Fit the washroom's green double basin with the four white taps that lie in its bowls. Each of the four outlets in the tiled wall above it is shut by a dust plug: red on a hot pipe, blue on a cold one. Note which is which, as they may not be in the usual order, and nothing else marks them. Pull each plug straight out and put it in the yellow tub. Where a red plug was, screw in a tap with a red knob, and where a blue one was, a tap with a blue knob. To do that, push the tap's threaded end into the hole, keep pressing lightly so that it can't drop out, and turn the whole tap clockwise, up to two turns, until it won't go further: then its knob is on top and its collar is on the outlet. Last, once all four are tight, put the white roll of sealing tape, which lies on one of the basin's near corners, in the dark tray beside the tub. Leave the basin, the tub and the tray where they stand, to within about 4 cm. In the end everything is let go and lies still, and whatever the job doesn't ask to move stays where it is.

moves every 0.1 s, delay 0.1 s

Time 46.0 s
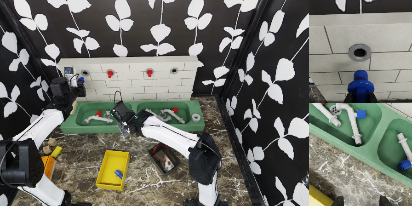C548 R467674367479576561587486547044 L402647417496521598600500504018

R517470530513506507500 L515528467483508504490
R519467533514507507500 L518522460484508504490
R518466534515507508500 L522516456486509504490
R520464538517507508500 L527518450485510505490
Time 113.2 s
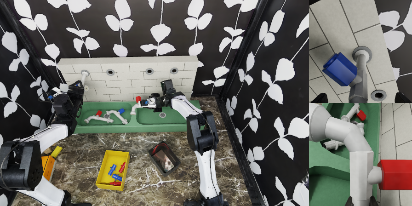C548 R483687407419554525486442580018 L402650412489501599525403504071

L503501503501503445471
L504501503500503466483
L504501503499502483460
L504501503499502492463
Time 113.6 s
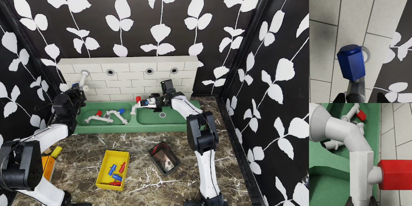C548 R483687407419554525486442580018 L403650412489503599473404500029

L504501503499502497480
L503501503499502499480
L503501503499502501480
L503501503498502524490
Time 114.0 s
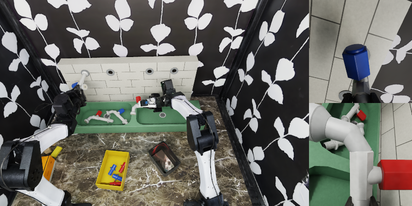C548 R483687407419554525486442580018 L403650412490504599468405500021

L503501503498502546490
L503501503497502565490
L503501503497502576490
L504502503496502579490
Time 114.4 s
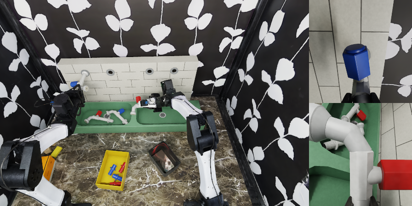C548 R483687407419554525486442580018 L403650412489502599505400502021

L503502503496501580490
L503503503496501577490
L502504503496501574490
L502504503496501570490
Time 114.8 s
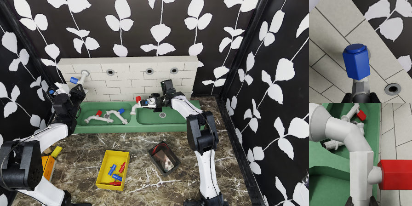C548 R483687407419554525486442580018 L402650412490498599569427505021

L502505503496501566490
L502505503497500563490
L501505503497500561490
L501505503497500559490
